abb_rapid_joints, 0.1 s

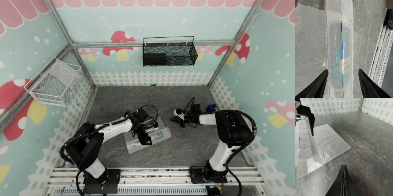R joints 2 110 48 2 -61 -55, 346 -142 43, 19 89 -42, 97 -22 -2, 0. L joints -40 97 58 -39 28 25, 201 39 49, -16 -47 -87, -89 -31 33, 71. Camera -58 45 796, 63 0 -77, -1 -100 0
T_ROB_R: MoveAbsJ [2.0,109.8,47.6,2.5,-61.4,-55.0], vmax, fine, tool0;
T_ROB_R: g_MoveTo 0.0;
T_ROB_L: MoveAbsJ [-40.0,97.3,57.5,-38.7,27.6,24.9], vmax, fine, tool0;
T_ROB_L: g_MoveTo 70.6;

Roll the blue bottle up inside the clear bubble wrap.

T_ROB_L: MoveAbsJ [-46.8,92.8,50.0,-27.8,12.7,20.5], vmax, fine, tool0;
T_ROB_L: g_MoveTo 69.6;
